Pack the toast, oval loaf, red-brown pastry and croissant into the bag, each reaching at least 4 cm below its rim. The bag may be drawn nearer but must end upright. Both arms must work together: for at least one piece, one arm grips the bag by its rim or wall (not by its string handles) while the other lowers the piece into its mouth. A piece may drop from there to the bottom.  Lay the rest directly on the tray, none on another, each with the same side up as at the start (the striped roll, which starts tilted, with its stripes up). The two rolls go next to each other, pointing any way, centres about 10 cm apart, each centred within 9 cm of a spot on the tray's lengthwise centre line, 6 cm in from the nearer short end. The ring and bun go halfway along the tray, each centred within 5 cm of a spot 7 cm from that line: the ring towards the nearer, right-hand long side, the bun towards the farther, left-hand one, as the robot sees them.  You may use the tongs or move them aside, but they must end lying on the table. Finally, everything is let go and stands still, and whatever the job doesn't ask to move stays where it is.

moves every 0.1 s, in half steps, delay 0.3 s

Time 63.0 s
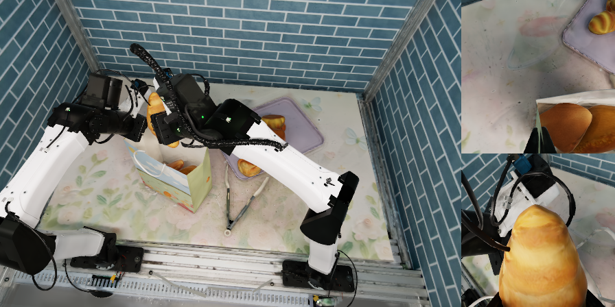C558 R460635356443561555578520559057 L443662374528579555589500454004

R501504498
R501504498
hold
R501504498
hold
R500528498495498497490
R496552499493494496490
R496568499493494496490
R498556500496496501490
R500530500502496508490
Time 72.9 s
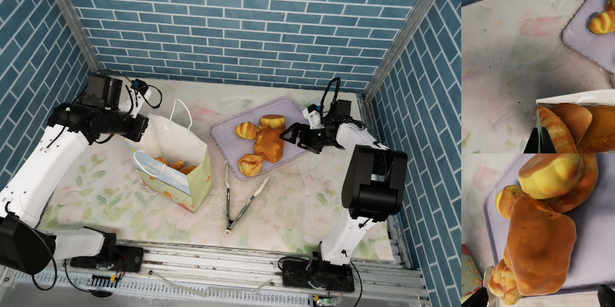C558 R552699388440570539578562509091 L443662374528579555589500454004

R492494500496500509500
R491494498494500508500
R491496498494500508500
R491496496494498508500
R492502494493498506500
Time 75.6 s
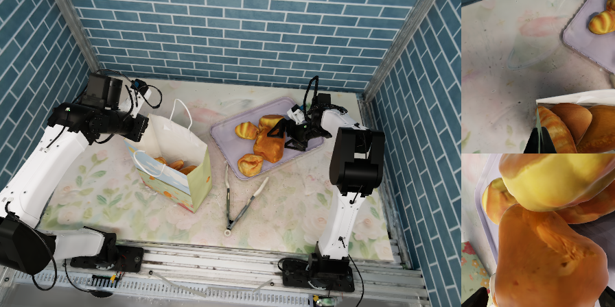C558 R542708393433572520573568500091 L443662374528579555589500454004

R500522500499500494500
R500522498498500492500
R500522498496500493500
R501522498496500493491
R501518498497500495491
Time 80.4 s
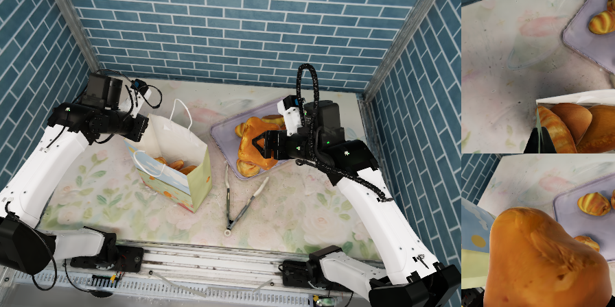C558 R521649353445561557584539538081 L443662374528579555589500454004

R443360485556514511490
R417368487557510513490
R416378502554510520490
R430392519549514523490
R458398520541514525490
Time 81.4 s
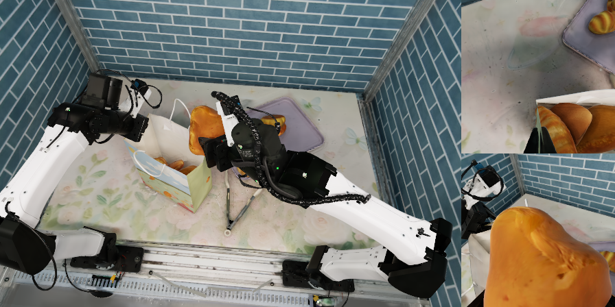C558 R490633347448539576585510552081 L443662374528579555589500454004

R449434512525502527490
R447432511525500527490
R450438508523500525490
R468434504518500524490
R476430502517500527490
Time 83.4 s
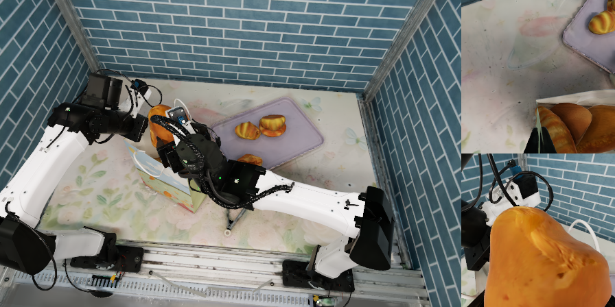C558 R466639352449524582585500553081 L443662374528579555589500454004

R504472493502498510490
R501488496
hold
R498506499
R498510499
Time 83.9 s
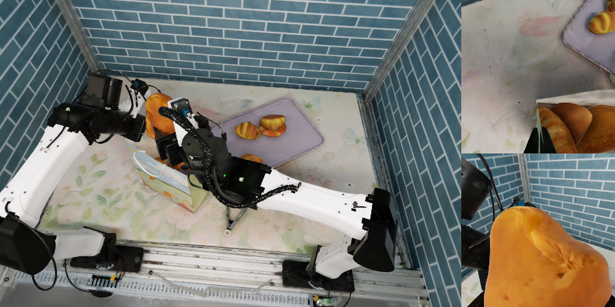C558 R467630352446516583584506553081 L443662374528579555589500454004

R498508500
R500508500
R500508500
R500508502
R500508500
R500508502
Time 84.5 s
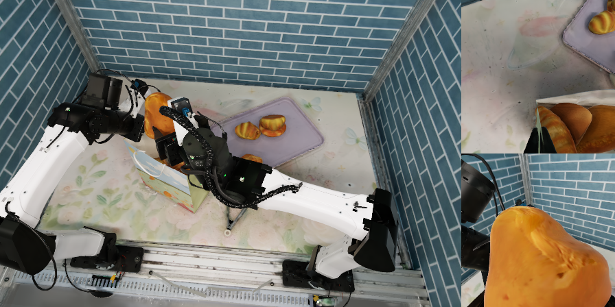C558 R466630351446516583584506554081 L443662374528579555589500454004

R500508502
R500506500
R500506500
R500506502
R500504502
hold
R501520504495502495490
R502538510490506494490
R502552510490506494490
R501558512490506494490
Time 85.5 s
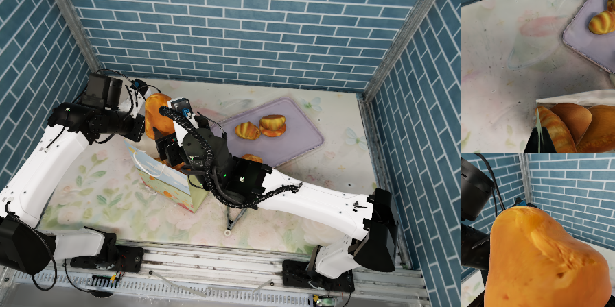C558 R466630351446517582584506554081 L443662374528579555589500454004

R500562510492506494490
R500558510495506495490
R502552508497504497490
R502540510
R500532510
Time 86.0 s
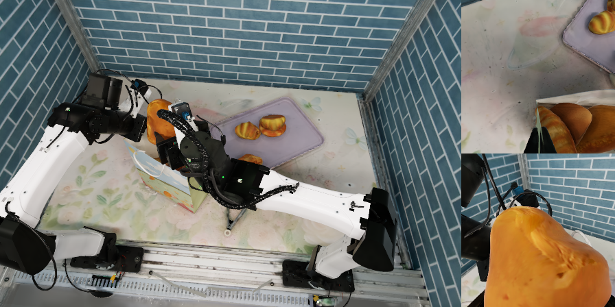C558 R466637351447523582585507553081 L443662374528579555589500454004

R500526508
R500528508
R500530508
R500526508
R500518508
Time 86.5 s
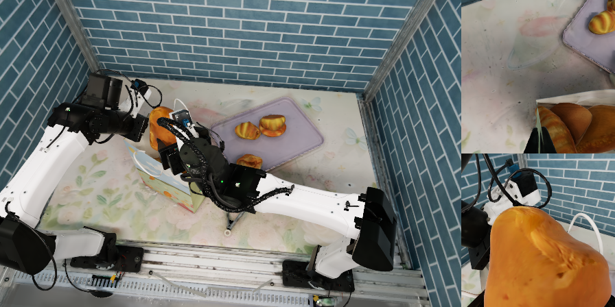C558 R466642351447524582585506553081 L443662374528579555589500454004

R500514508500504500514
R500516508500504500514
R500516508500504500511
R500516508
R502518508
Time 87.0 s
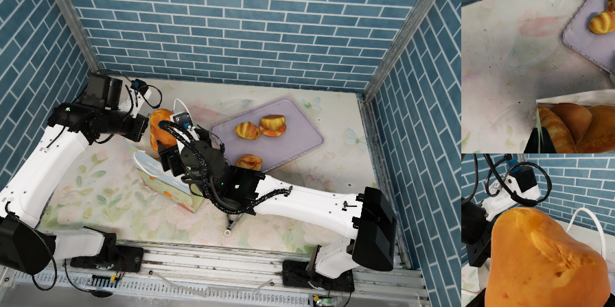C558 R466643351447523582585507553093 L443662374528579555589500454004

R503516505
R505508505
R505502503
hold
hold
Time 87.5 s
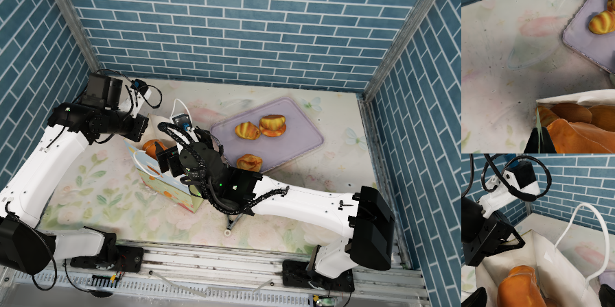C558 R466645352448523582585506552093 L443662374528579555589500454004

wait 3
R516486488
R531470474500498498500
R556470458496494493500
R576470447495490489500
R572480450493490487500
R570502448490486482496
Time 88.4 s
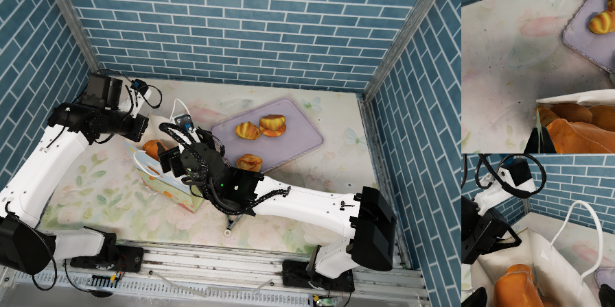C558 R469644351449524583586506551093 L443662374528579555589500454004

R568524449486484475500
R575538445484480469500
R555530454488482474500
R560534469485480473500 L500500500500500500540
R566544484484478467500 L500500500500500500540
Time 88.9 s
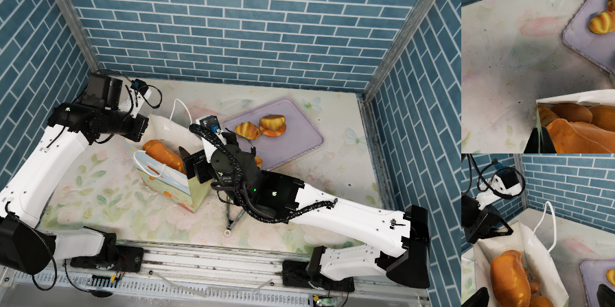C558 R485639343447530579584503555090 L443662374528579555589500454004

R574552491483476463500 L500500500500500500528
R570554500483472463500
R560558508481468463500
R554564518479466464500
R527550502483466471500
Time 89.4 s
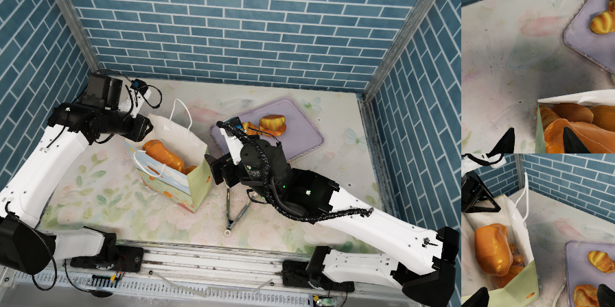C558 R499643343448542574581497559090 L442662374528579555589500455043

R516542506486464475500
R514536517487464479500
R525532535487466479500
R516518525490472484500
R507516521490468486500 L494488491
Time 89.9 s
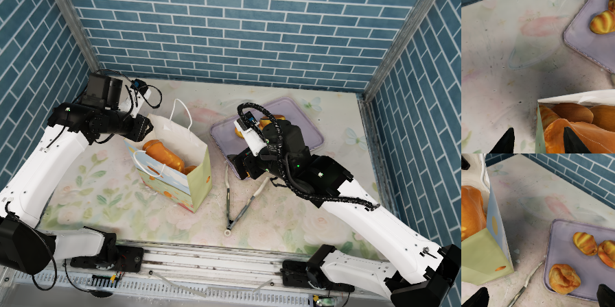C558 R510654351450559564574491567090 L442662374528579555589500455043

R508518527490468486500 L490476484
R517526543490468482500 L486466475500498500500
R513522530490474486500 L487472472
R506524525490472486500 L481468463
R507524527490470486500 L478464458
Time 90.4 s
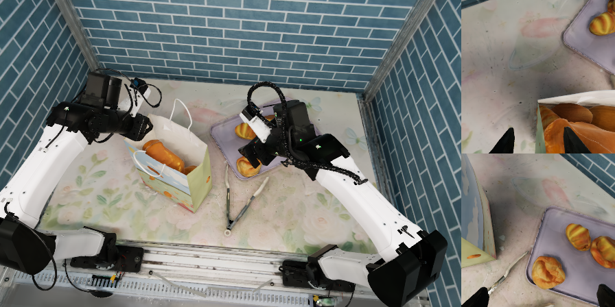C558 R518661363454569556568487572090 L442659374528578556589501455043

R513530544488470484500 L474456453494500501500
R509528531489476488500 L481468455494502501500
R504534526487476487500 L483474455492502500500
R502534526487474487500 L484480452490504500500
R504538542486474485500 L483474453490504500500
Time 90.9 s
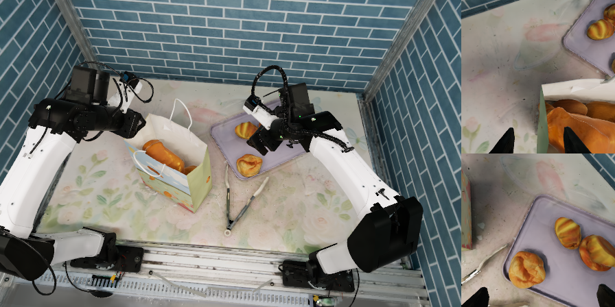C558 R523669375457577547560485578090 L439650369527576558590502456043

R505534528487478489500 L488480460492504500500
R500540525485478489500 L494492466492504500500
R496542526485476487500 L498506474492504500500
R496548542484476485500 L499510480492504500500
R497542523485480489500 L500508484494502499500
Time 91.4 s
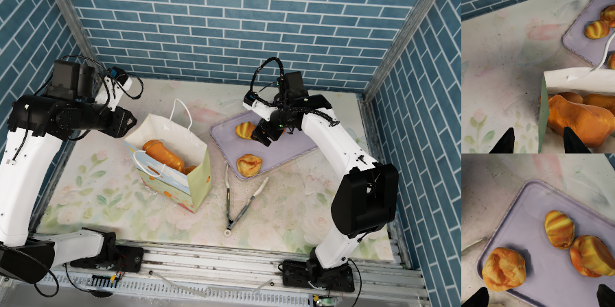C558 R525677384462584539552484584090 L437644365527577558590501456043

R496548519485482487500 L500506484
R493550520484482485500 L499504488
R488556536484480483500 L500502490
R490550519484482485500 L499502496
R494552510482484486500
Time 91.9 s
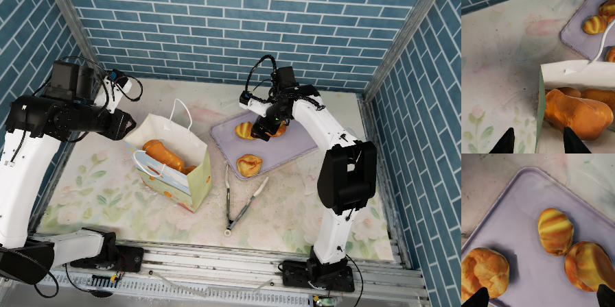C558 R525686395465588533544484589090 L437645363527579555589500455043

R495544505482484486500
R491538514485484487500
R491542506483486488500
R495536487482488492500
R494528483482488492500
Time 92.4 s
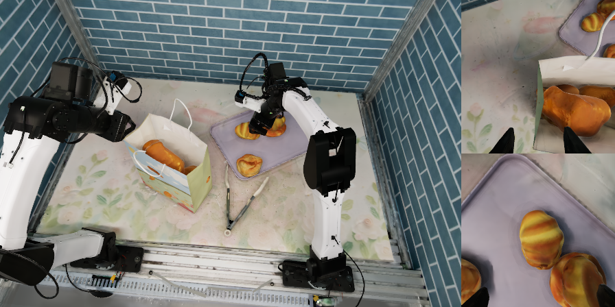C558 R524695406471591529538483591090 L436645362528579554589499455043

R494522483484488494500
R491520488486488495500
R491526481484488494500
R491526480482490494500
R491524481484490494500
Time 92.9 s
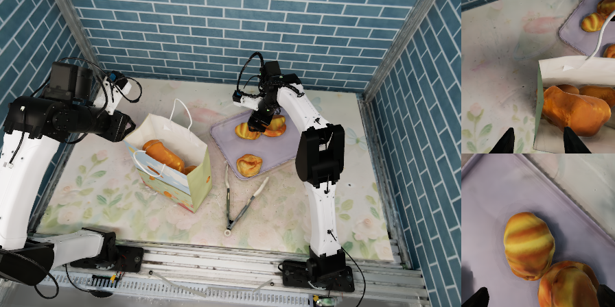C558 R524700410474593526535484592090 L436645362528579554589499455043

R491524480485490495500
R490520476485490495500
R489516472485490497500
R489512470485490497500
R491510469485490497500
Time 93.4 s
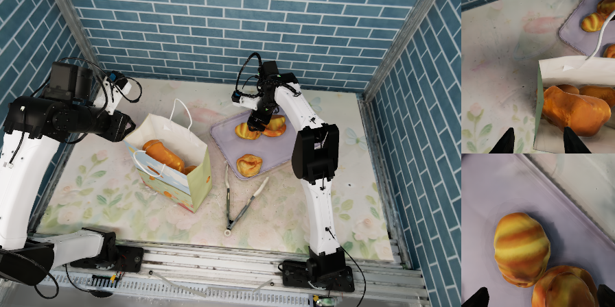C558 R525703412476594524533485593090 L436645362528579554589499455043

R489510470485492499500
R489510470485492499500
R491512469485492499500
R492508475490494500500
R494504483492496502500
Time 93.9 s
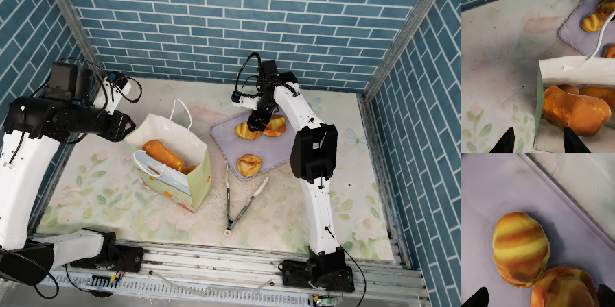C558 R524703411477595522532486594090 L436645362528579554589499455043

R496500491
R499500496
hold
hold
hold
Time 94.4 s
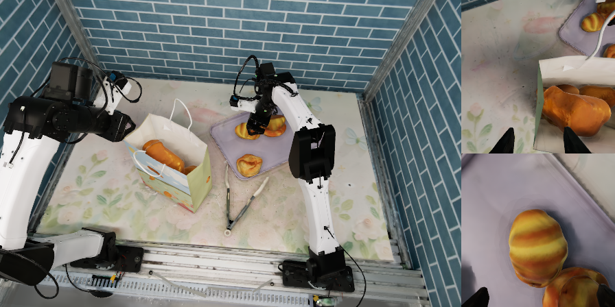C558 R523704408477596516529491595090 L436645362528579554589499455043

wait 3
R493520506
R488538509
R488538509
R485548506
R484548504
R484544504
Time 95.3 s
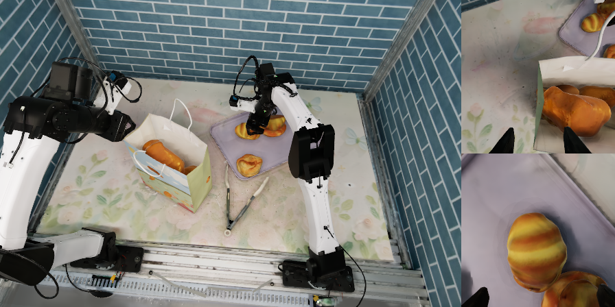C558 R523707409476596517529490595090 L436645362528579555589499455043

R488534503
R490530502
R492526502
R492528500
R491532498
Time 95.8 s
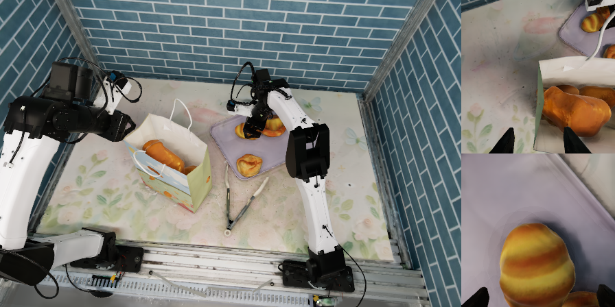C558 R521713411476596517528490596090 L436645362528579555589499455043

R491534498
R491534498
R493526498
R495520495
R497514495
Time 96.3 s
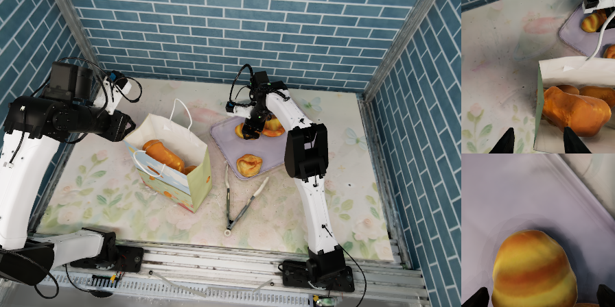C558 R520716412476595517528490596090 L436645362528579555589499455043

R497512495
R497512495
R496512493498504499495
R499510494498504499495
R499506496500504498490
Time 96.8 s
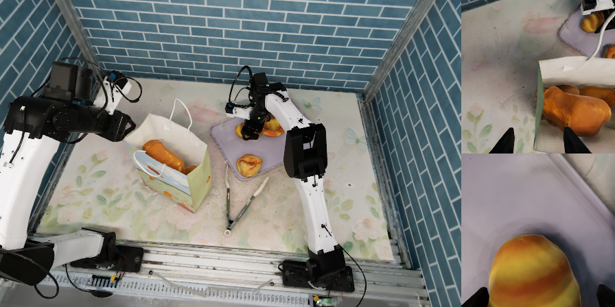C558 R519717412475595517528490596090 L436645362528579555589499455043

R500498502502502500490
R505498503502502500490
R505494503502500500490
R505492503502500500490
R505492503502500500490
